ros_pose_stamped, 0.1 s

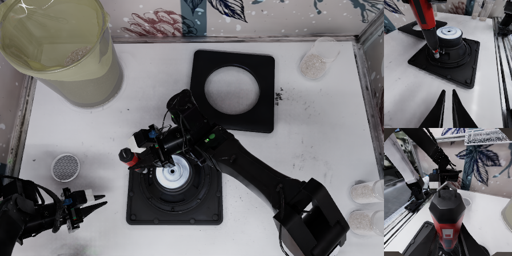R 279 155 192, -38 90 -20, 92 38 -3, 32. L 191 251 96, 31 -80 -52, -93 -38 2, 14. Camera 147 2 848, 31 1 -95, 0 -100 -1
right_pose: {position: {x: 0.2794, y: 0.1554, z: 0.1915}, orientation: {x: -0.438, y: -0.638, z: -0.342, w: 0.533}}
right_gripper: {position: 0.0318}
left_pose: {position: {x: 0.1910, y: 0.2513, z: 0.0959}, orientation: {x: 0.724, y: -0.482, z: 0.404, w: 0.281}}
left_gripper: {position: 0.0142}

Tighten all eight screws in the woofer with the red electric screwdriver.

right_pose: {position: {x: 0.2746, y: 0.1586, z: 0.1765}, orientation: {x: -0.416, y: -0.643, z: -0.341, w: 0.545}}
right_gripper: {position: 0.0000}
left_pose: {position: {x: 0.1908, y: 0.2512, z: 0.0959}, orientation: {x: 0.725, y: -0.482, z: 0.404, w: 0.282}}
left_gripper: {position: 0.0138}
